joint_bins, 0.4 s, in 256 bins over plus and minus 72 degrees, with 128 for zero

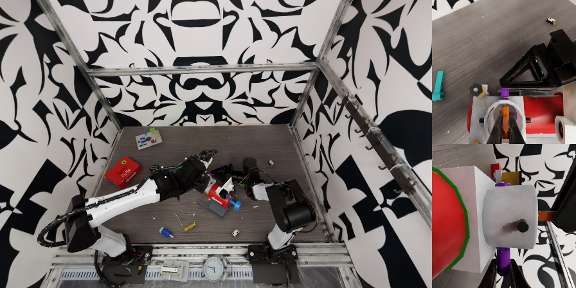R joints 17 94 33 43 -56 -101, 313 -63 142, 27 95 -18, 11 15 98, 12. L joints -58 88 73 -31 -17 -16, 267 -26 196, 58 -38 -72, -56 -83 -1, 5. Camera -133 -87 921, 62 1 -78, 0 -100 -2

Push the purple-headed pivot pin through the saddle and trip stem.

128 128 127 131 129 130 70 128 128 128 128 128 128 66
